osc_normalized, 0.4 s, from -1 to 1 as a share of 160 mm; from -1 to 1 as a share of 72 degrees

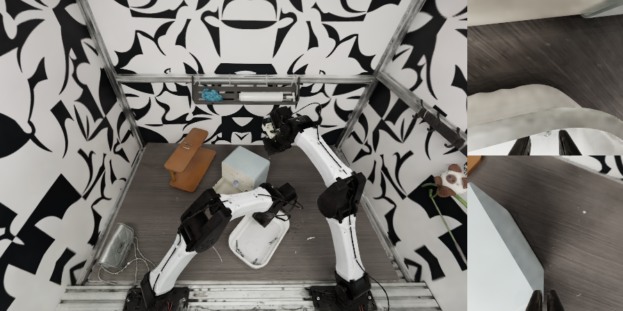R 499 -101 212, 44 17 -88, 37 -93 1, 3. L 284 -73 32, 27 -2 -96, 70 -68 21, 22. Camera -120 75 820, 69 -2 -72, -1 -100 2

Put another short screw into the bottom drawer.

[0.000, 0.000, 0.000, 0.000, 0.000, 0.000, 0.93, -0.002, 0.000, -0.003, 0.000, 0.000, 0.000, 0.49]
